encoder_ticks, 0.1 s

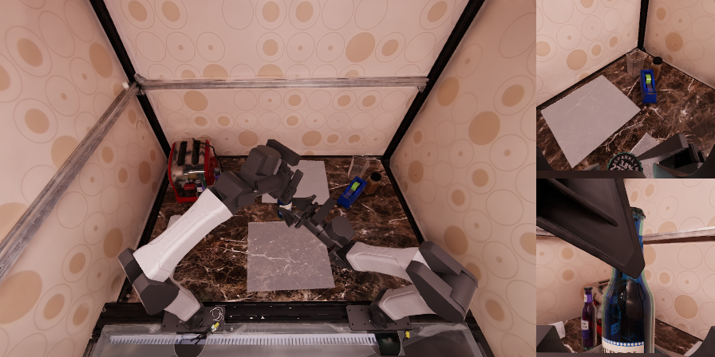R joints 44 83 30 66 -4 0, 301 3 228, 65 72 22, 74 -67 1, 45. L joints -46 88 100 -43 -1 0, 299 3 326, 61 -60 -51, -70 -71 0, 58. Camera -125 62 876, 64 -1 -77, -1 -100 0
2548,2988,2388,2796,2003,2051,45,1529,3052,3191,1558,2039,2044,58

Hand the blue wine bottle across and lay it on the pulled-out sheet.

2559,2982,2389,2791,2038,2053,24,1530,3050,3183,1568,2040,2044,56
